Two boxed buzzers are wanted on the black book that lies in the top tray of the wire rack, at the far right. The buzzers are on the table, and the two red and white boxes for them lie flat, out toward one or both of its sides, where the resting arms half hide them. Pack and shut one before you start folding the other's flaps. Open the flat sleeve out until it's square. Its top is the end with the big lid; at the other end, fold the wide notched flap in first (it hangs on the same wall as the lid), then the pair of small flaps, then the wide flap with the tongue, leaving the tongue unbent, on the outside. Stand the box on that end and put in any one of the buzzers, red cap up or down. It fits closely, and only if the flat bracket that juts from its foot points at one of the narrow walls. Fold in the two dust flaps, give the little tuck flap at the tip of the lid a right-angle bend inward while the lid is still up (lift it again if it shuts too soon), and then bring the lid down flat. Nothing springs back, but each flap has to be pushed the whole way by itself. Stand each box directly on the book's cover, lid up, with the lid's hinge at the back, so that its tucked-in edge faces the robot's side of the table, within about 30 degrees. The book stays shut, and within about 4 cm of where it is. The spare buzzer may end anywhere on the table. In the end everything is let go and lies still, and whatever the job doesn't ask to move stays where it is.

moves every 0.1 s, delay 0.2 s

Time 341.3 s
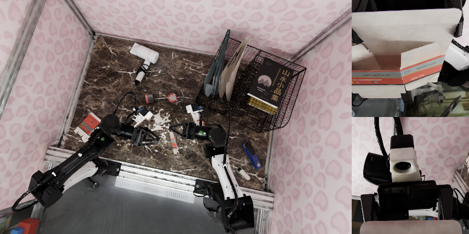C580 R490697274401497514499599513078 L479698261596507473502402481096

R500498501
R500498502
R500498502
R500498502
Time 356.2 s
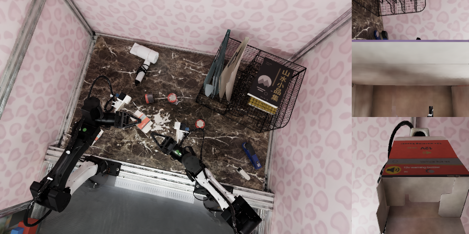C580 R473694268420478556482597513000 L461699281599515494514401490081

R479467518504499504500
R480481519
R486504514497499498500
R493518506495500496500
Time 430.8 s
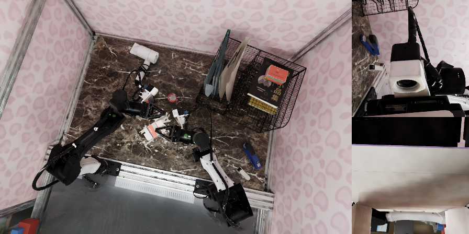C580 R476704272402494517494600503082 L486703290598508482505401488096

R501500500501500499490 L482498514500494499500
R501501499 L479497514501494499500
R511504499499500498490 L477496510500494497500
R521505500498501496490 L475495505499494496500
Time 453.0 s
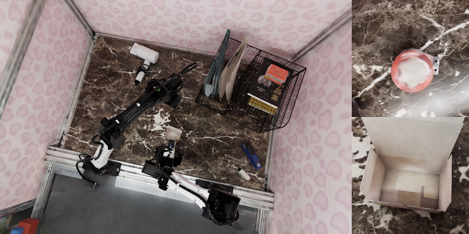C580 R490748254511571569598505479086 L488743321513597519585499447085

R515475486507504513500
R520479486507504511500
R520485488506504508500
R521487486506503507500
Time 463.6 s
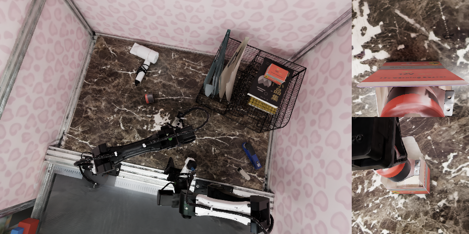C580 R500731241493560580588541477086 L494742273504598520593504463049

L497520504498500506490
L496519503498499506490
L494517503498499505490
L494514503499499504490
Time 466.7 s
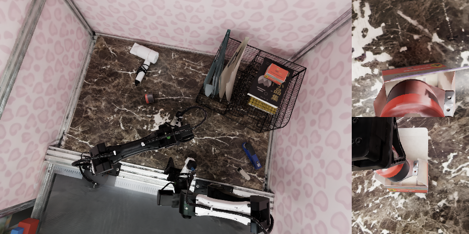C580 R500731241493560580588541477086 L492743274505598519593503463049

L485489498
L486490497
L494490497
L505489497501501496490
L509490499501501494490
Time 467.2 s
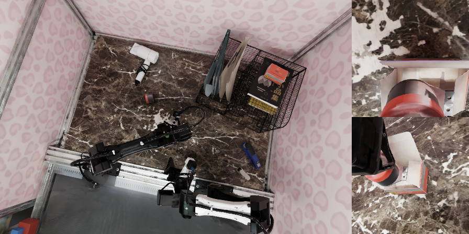C580 R500731241493560580588541477086 L486743273497598518593509464049

L510493500501500495490
L509496501501500496490
L509498501501500496490
L508498500501500497490
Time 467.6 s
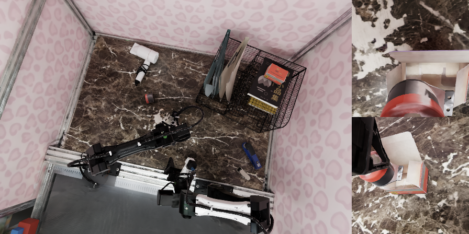C580 R500731241493560580588541477086 L487741274500598519593508464049

L506499500
L504499499
L503499499
hold
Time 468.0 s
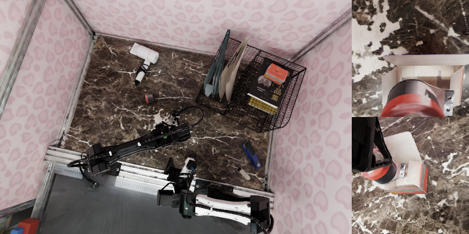C580 R500731241493560580588541477086 L488741274501598520593506463049

hold
hold
hold
hold
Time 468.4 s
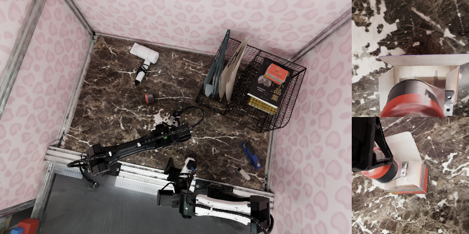C580 R500731241493560580588541477086 L488741274502598520593505463049

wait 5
R491508507492498500488 L486497505
R483514515484497499488 L473492510499500499490
R482514512485497500493 L473492509
R477513512484494498487 L467491513
R475511513484493497487 L465495513
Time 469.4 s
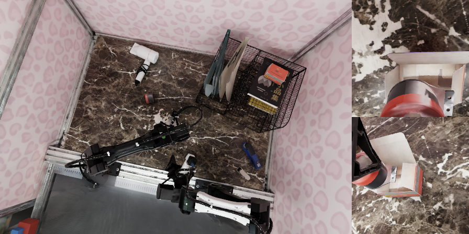C580 R501734246499567574589535470074 L484739275502598520593505464049

R479508516485495497493 L465501510
R480509516485495497487 L462502512
R480509516484495496487 L462501512
R481508516485495497493 L463502511500503500490
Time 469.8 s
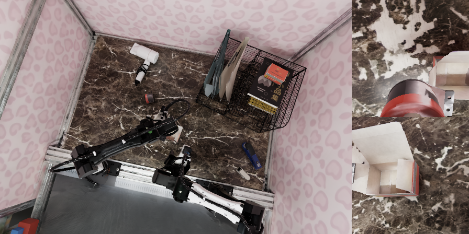C580 R498738251503578563592523467052 L472737280502598520594505466049

R482509518484496496487 L462501512500503500490
R484511517483496495487 L462502512500504499490
R485510516485496495493 L465503511499503500490
R486512515484496495480 L463503512499504500490
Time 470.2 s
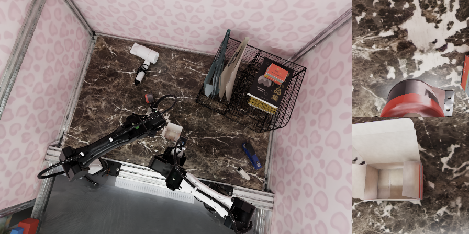C580 R494741258508586551593512465037 L459737284502598520594505466049

R487512515484497495480 L463503512499504500490
R487511515485498495489 L464505509499504500490
R488512515487498496500 L463504510499504500490
R489514513487498496500 L463504510499505500490
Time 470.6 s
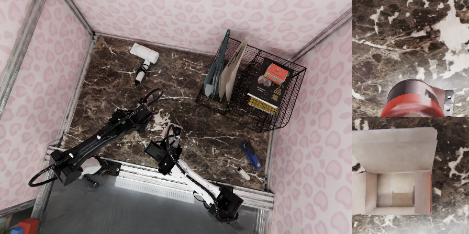C580 R491744265513591540594502465017 L447736288502598520594505467049

R491513512489498496500 L464504510499505500490
R492516510491499496500 L476505505499505500490
R495519506493499497500 L490505501499505500490
R497521503493499497500 L498505498499505500490
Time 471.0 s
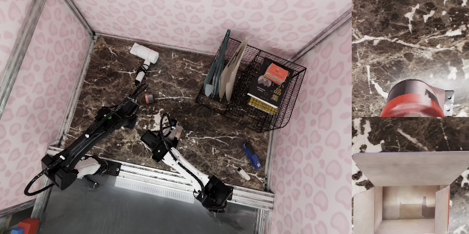C580 R489748270518593533594494466016 L436736292501598520594506467049

R497521503493500497500 L500505498499503499490
R496516502495500498500 L500505498
R495514502495500499500 L500505498
R495512502496501500500 L500504498
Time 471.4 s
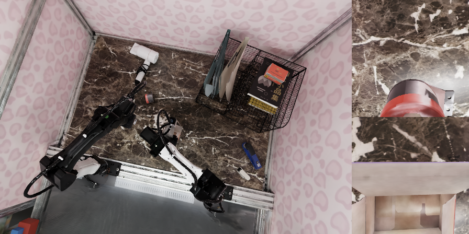C580 R490754270523593528593488467016 L436736292502598519593505465049

R495512502496501499500
R496513502496501499500
R496510502496501500514
R496507501497501501514
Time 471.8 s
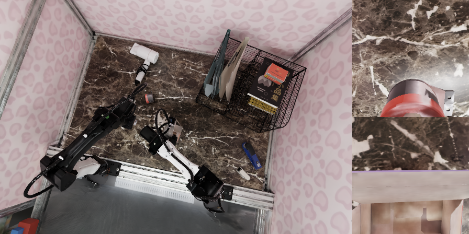C580 R490756271525593526593485467016 L437737291503598519593504463049

R495504501498501501522
R495504501498500502515
R496503500498501502524
R498502500498501502516
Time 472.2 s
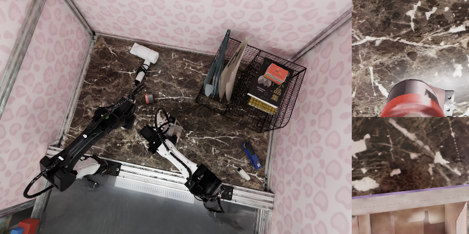C580 R490757271525593526593484467048 L437737291503598519593504463049

R499501499498501502509
R500500499
hold
hold
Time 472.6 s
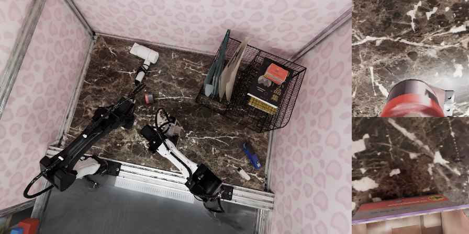C580 R491757271525594525593484467060 L437737291503598519593504463049

hold
hold
hold
hold
hold
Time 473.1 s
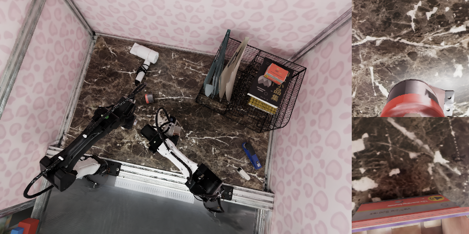C580 R491758271525594524593484467060 L437737291503598519593504463049

hold
hold
R499499500501500500487
R498498500501500500487
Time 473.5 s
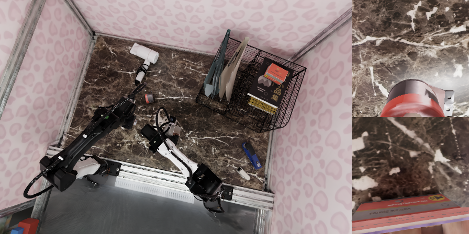C580 R490758271524594523593484467057 L437737291503598519593504463049

R498498501501500500480
R498498502501500501486
R497483504505500505493 L499500500
R495468506510500508500 L498500500500500501490
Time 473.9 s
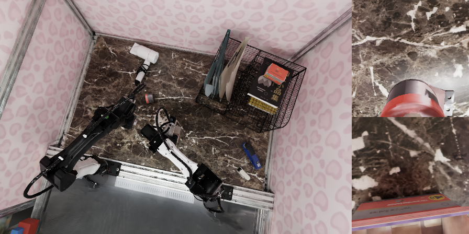C580 R490758270524594523593485467035 L437737291503598519593504463049

R494467506510500509500
R499470499513500509486 L513500494500499502490
R503478491515501507486 L527500488
R505484486516501506492 L533500486500498502490
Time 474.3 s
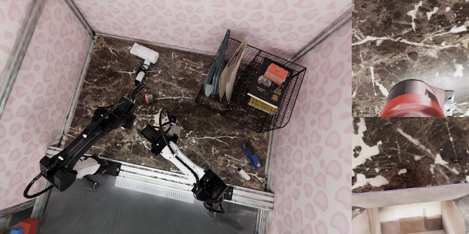C580 R490748270515594532594497466025 L438738290502598519593505463049

R505481486518502506500 L538499487500496502490
R506480487521503507500 L538499490501493502490
R509481486521503507500 L540498489501493502490
R510481484521504507500 L542499487501493502490
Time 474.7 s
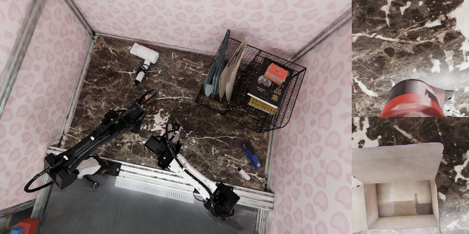C580 R493744263510590542594505467021 L448738285502598518593505462049

R510480485522504507500 L541499487500493502490
R511480485522505507500 L540499487500492502490
R513481484522505506500 L540500487501493502490
R515480483522505506500 L540500486501493502490
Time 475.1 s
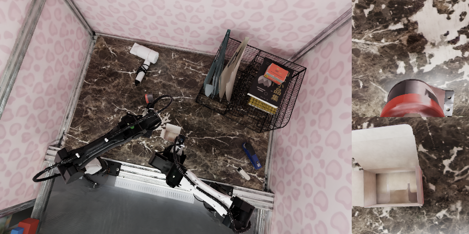C580 R496739254504582557594516471021 L462738280501598518593505465049

R515480484522505506500 L538501487501494502490
R513483482519505508500 L533503490501494501490
R510486482516505509500 L526504493501495501490
R507489483514505509500 L521505495501496501490
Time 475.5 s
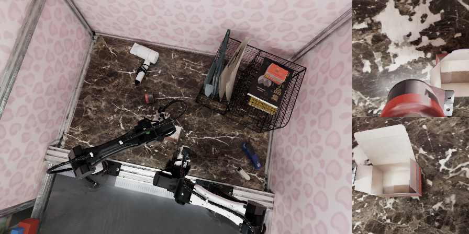C580 R499734245496570572592530476021 L477738275502598518595504468049

R507491487512505508500 L518504496501497501490
R507493495510505505500 L513503498
R507494501508505502500 L512503498
R506495504506504501500 L511504498
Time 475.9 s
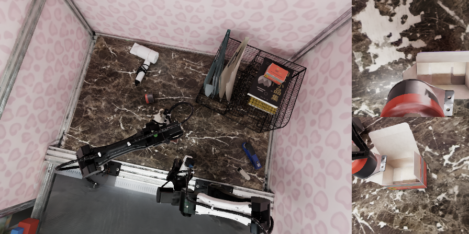C580 R499732240491564576590539478021 L481738274503598518596503471049

R504496504505503500500 L512505497
R503497503505502499500 L512506497
R502497503505502499500 L511505497
R502498503504501499500 L511504498
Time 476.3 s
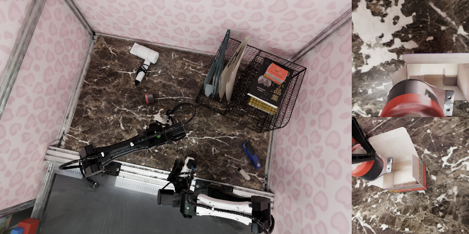C580 R500731240492562578588541477021 L484739273503598518596503471049

R501500502 L510504498501500502490
L508504499
L505504499
L504504499
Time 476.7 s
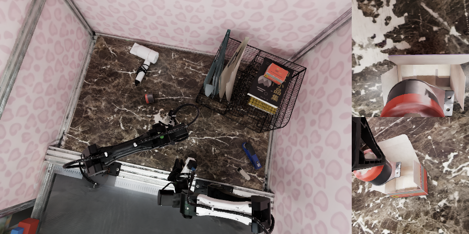C580 R500731241493559580588542477021 L486739273503598518596502471049

L504503499
L504503499
L503503499
L500502500
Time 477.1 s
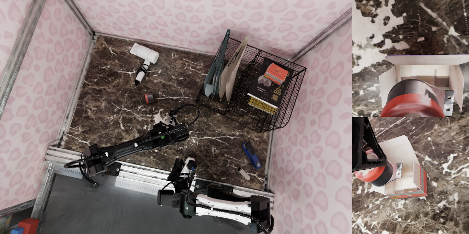C580 R500731241493559580588541477021 L487740273502598518596503471049

hold
hold
hold
hold
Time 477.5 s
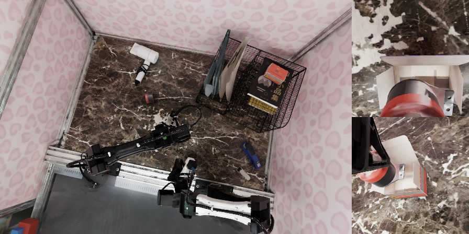C580 R500731241493559580588541477021 L487740273501598519596504471049

hold
L501505500
L501510499499500502490
L502514499499500503490
L503516499499500504490
L503511499
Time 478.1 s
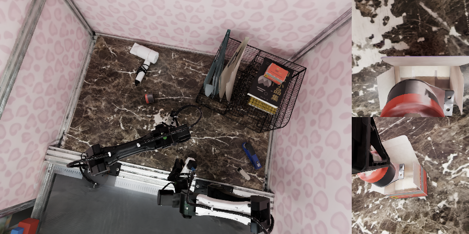C580 R500731241493559580588541477021 L487741273499598518596506471049

L504507500
L505505500500499500490
L505505501
L506507501
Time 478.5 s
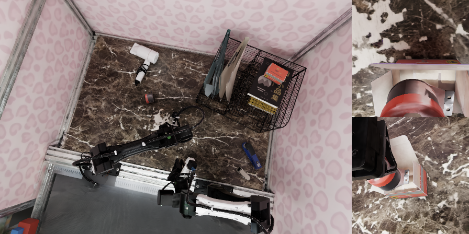C580 R500731241493559580588541477021 L488745272496598518595509471049

L505508500499500501490
L506507500
L505505500
L502502499
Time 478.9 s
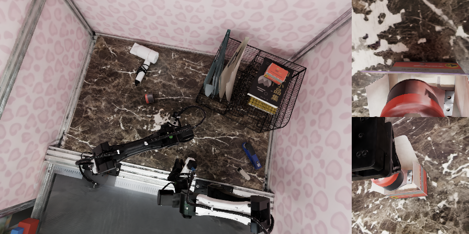C580 R500731241493559580588541477021 L489747273495598517595510472049

L502500499
L502500499
L502500499
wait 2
L502504499
L503507499500500501490
L505512499500499500490
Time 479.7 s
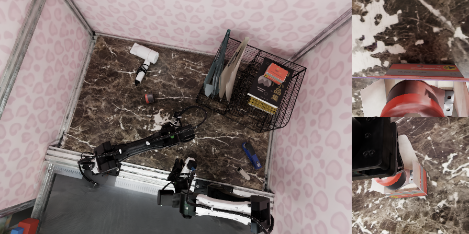C580 R500731241493559580588541477021 L489748273495598517595510472049

L505516500
L506518501501499497490
L505520501501500495490
L497522498501500496490
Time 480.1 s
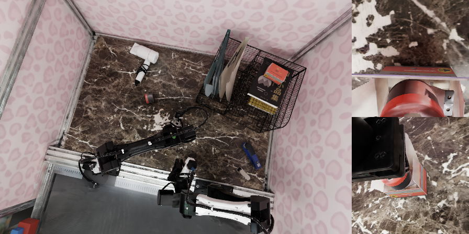C580 R500731241493559580588541477021 L492752273496598518596509472049

L493520497500500497490
L495509498501500497490
L500497499501500496490
L500496499501500497514
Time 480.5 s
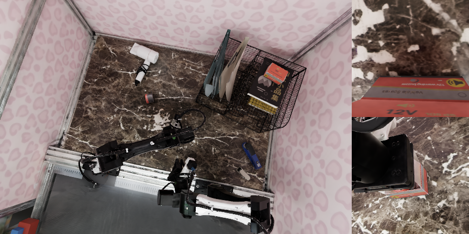C580 R500731241493559580588541477021 L490759272496598518596509472049

L499496499500500497506
L499496499
L497496498
L497495499
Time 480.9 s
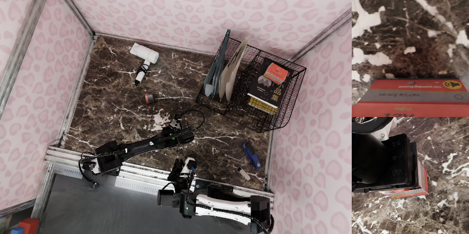C580 R500731241493559580588541477021 L491759272498598518596507472055

L499494499
L500495500
L499492500500500498500
L498487499501500497500
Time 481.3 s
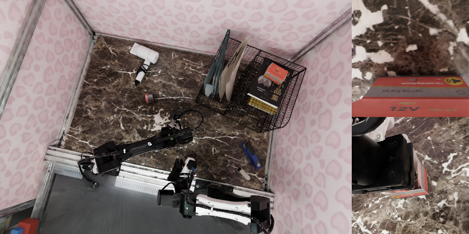C580 R500731241493559580588541477021 L490757272500598518596505472055

L499481499502501495500
L502476498502501493500
L501477499500501489500
L498481499498501487500
